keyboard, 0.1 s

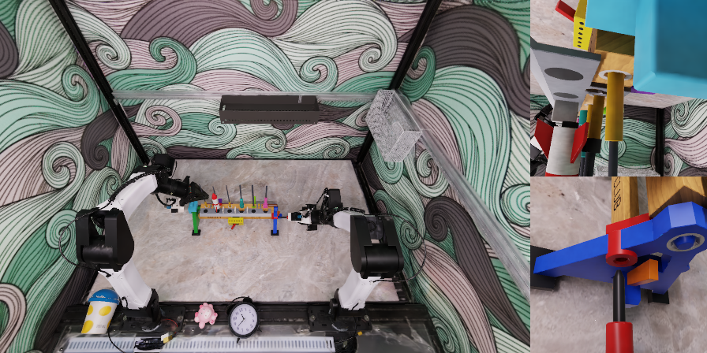R 124 821 485, -76 57 32, 0 -50 87, 13. L -223 715 511, 74 65 16, -26 6 96, 6. Camera 896, 1 76 65, 100 -1 0

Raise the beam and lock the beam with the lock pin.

R> a1 x13 L> x1
